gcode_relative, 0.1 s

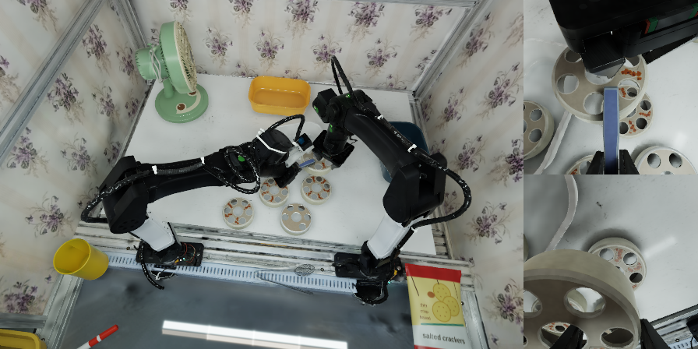R 274 -163 154, -1 -1 -100, -57 -82 1, 40. L 235 -67 176, 40 -64 -66, -85 -53 0, 10. Camera -196 8 894, 49 3 -87, 7 -100 0

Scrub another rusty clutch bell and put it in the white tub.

T1 G91 G1 X0.0 Y0.0 Z0.0 A0.0 B0.0 C0.0 S0.0
T2 G91 G1 X-4.5 Y2.7 Z-1.7 A0.2 B0.0 C-0.4 S0.0
